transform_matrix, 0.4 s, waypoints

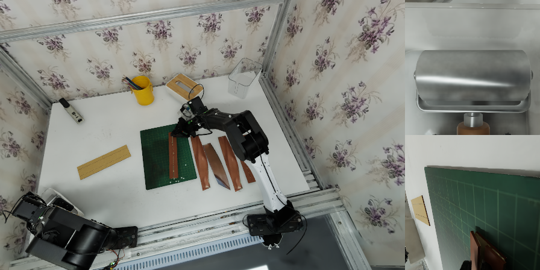R 419 62 20, -2 82 -57, 2 -57 -82, 6. L 118 514 20, 33 45 -83, 80 -60 -1, 44. Camera -96 -36 877, 50 -3 -86, -9 -100 -1
right matrix: 1.000 0.017 -0.019 0.419 0.025 -0.571 0.820 0.062 0.004 -0.820 -0.572 0.020; gripper: 0.006
left matrix: 0.507 0.797 0.328 0.118 0.657 -0.603 0.452 0.514 0.558 -0.014 -0.830 0.020; gripper: 0.044

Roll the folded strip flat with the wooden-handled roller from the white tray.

right matrix: 1.000 -0.011 -0.018 0.417 0.008 -0.603 0.797 0.056 -0.020 -0.797 -0.603 0.018
left matrix: 0.501 0.792 0.349 0.122 0.644 -0.610 0.461 0.516 0.578 -0.006 -0.816 0.023
